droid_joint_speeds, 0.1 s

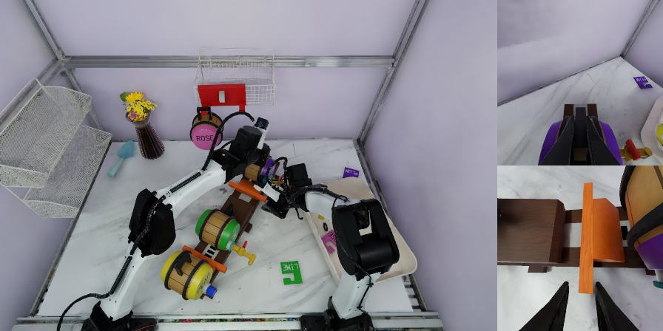R joints 14 101 58 -15 -28 -40, 378 -127 62, 33 57 -75, 88 -48 2, 33. L joints -41 137 128 -22 -11 -6, 524 -112 194, 75 -41 -51, -48 -88 0, 14. Camera -126 -55 884, 64 -1 -77, -2 -100 0

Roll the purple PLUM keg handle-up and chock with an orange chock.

[-0.20, -0.21, -0.15, -0.13, -0.11, -0.19, 0.64, -0.01, -0.14, -0.12, -0.17, 0.03, -0.04, 0.87]
